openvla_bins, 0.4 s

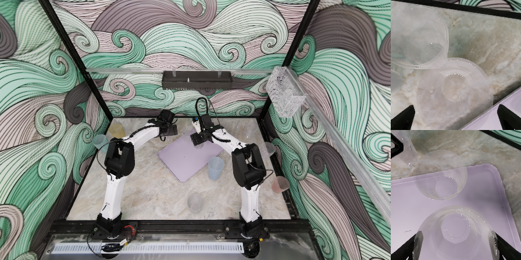R 20 45 967, -30 15 94, 86 -39 33, 83. L -189 13 1027, -11 10 99, 98 -14 12, 96. Camera 879, 0 -65 -76

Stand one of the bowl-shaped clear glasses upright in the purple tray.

127 132 133 128 128 128 191 126 124 138 128 128 128 254
